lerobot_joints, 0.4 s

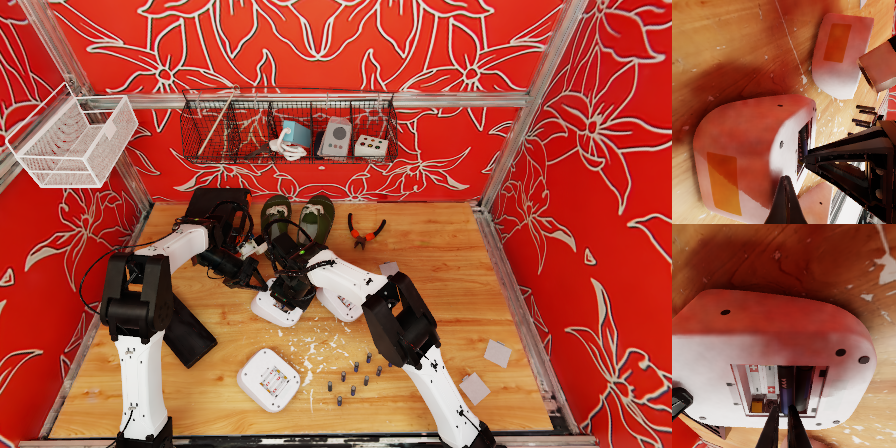R joints 45 134 110 -49 -15 71, 343 87 48, 3 37 -93, -41 -84 -35, 5. L joints -6 127 96 -65 45 18, 386 144 67, -14 -70 -70, -31 -64 71, 0. Camera -110 -45 873, 67 0 -75, 0 -100 0
{"right_j1.pos": 44.9, "right_j2.pos": 133.9, "right_j3.pos": 110.3, "right_j4.pos": -49.4, "right_j5.pos": -15.2, "right_j6.pos": 70.8, "right_grip.pos": 5, "left_j1.pos": -5.7, "left_j2.pos": 127.4, "left_j3.pos": 96.1, "left_j4.pos": -65.1, "left_j5.pos": 45.2, "left_j6.pos": 18.3, "left_grip.pos": 0}

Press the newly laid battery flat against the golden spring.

{"right_j1.pos": 45.2, "right_j2.pos": 134.4, "right_j3.pos": 110.1, "right_j4.pos": -49.5, "right_j5.pos": -14.9, "right_j6.pos": 70.8, "right_grip.pos": 5, "left_j1.pos": -5.7, "left_j2.pos": 128.2, "left_j3.pos": 94.9, "left_j4.pos": -64.9, "left_j5.pos": 41.9, "left_j6.pos": 18.4, "left_grip.pos": 0}
